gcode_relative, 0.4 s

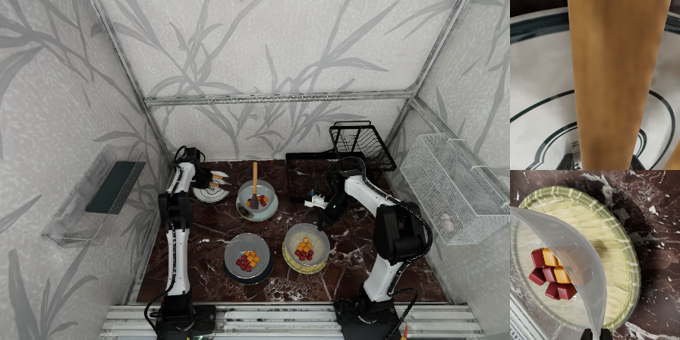R 269 -199 98, -25 39 -89, 57 -68 -46, 5. L 570 284 25, 28 -23 -93, 90 -27 34, 31. Camera -132 36 904, 67 1 -75, -3 -100 -4

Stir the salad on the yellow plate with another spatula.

T1 G91 G1 X0.0 Y0.0 Z0.0 A0.1 B-0.1 C-0.2 S1.6
T2 G91 G1 X-0.3 Y-0.1 Z0.6 A0.3 B-0.1 C0.0 S0.0
